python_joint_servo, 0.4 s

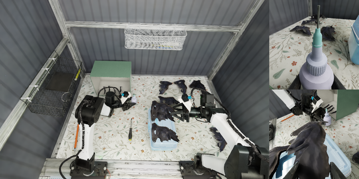R joints -7 71 45 -35 -63 -44, 267 -179 196, 30 87 -39, 89 -41 -22, 46. L joints -14 126 54 53 54 17, 424 59 63, 33 -92 -20, -94 -34 -1, 43. Camera -114 58 877, 62 -1 -78, -1 -100 1
right.servo_j([-0.118, 1.233, 0.788, -0.607, -1.101, -0.769])
right.gripper.move(0.046)
left.servo_j([-0.241, 2.202, 0.942, 0.921, 0.948, 0.290])
left.gripper.move(0.043)

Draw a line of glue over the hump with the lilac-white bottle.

right.servo_j([-0.119, 1.234, 0.780, -0.599, -1.122, -0.765])
right.gripper.move(0.035)
left.servo_j([-0.241, 2.201, 0.942, 0.917, 0.948, 0.290])
left.gripper.move(0.038)
